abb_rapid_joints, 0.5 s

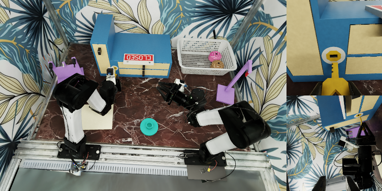R joints 25 84 16 72 -33 106, 285 -69 188, 53 85 5, -19 18 -97, 26. L joints -26 110 28 71 -27 -4, 414 185 77, 98 1 -19, 1 -100 -1, 31. Camera -173 6 848, 52 0 -86, 4 -100 2
T_ROB_R: MoveAbsJ [25.1,83.8,16.5,71.6,-32.7,105.7], vmax, fine, tool0;
T_ROB_R: g_MoveTo 25.7;
T_ROB_L: MoveAbsJ [-26.3,110.4,27.9,71.5,-26.6,-4.4], vmax, fine, tool0;
T_ROB_L: g_MoveTo 31.5;

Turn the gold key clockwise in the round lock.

T_ROB_R: g_MoveTo 25.8;
T_ROB_L: MoveAbsJ [-26.1,110.8,28.2,72.3,-26.3,-4.2], vmax, fine, tool0;
T_ROB_L: g_MoveTo 0.0;
